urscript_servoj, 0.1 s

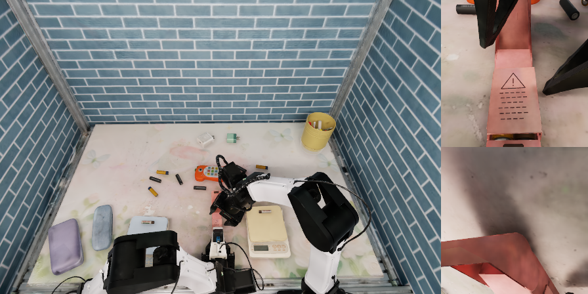R joints 35 105 59 -28 -20 66, 266 -44 34, 1 44 -90, -46 -79 -40, 59. L joints -84 125 60 -12 -66 -76, 190 -36 15, 92 1 -40, 0 -100 -1, 32. Camera -143 -31 866, 66 -2 -75, -3 -100 1
servoj([0.6114, 1.8246, 1.0369, -0.4917, -0.3527, 1.1532]) # right
rq_move(94) # right
servoj([-1.4707, 2.1735, 1.0385, -0.2168, -1.1534, -1.3218]) # left
rq_move(168) # left

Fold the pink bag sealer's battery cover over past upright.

servoj([0.6225, 1.8573, 1.0512, -0.4778, -0.3787, 1.1540]) # right
rq_move(92) # right
servoj([-1.4653, 2.1715, 1.0395, -0.2154, -1.1288, -1.3080]) # left
rq_move(255) # left
